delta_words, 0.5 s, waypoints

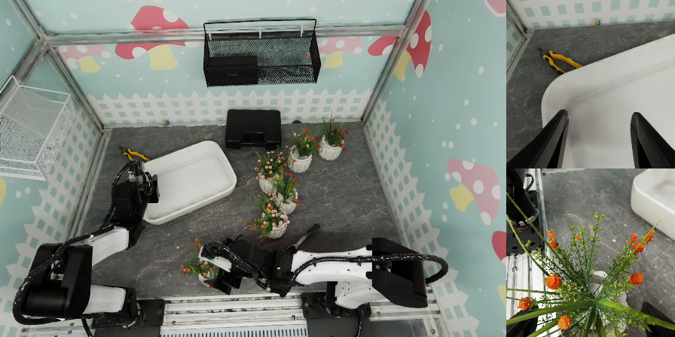R -107 837 231, -79 59 19, 23 0 97, 91. L -351 825 514, -8 36 93, 99 9 5, 50. Camera 957, 1 83 56, 100 -1 0

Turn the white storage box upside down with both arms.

R right 73 up 27 away 6 tipnear 7 cw 12 tipright 5 open 1 L right 107 up 7 near 6 tipnear 20 cw 22 tipleft 16 close 1
